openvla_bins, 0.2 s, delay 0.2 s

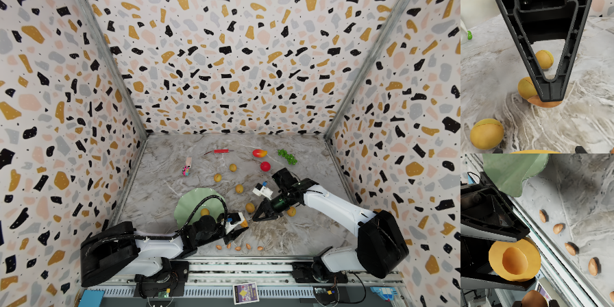R 103 253 753, -77 59 26, 54 37 76, 16. L 50 273 760, 88 -12 46, 38 77 -52, 45. Camera 876, 1 -65 -76

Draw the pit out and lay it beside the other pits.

128 127 128 128 128 128 37 128 128 128 128 128 128 120
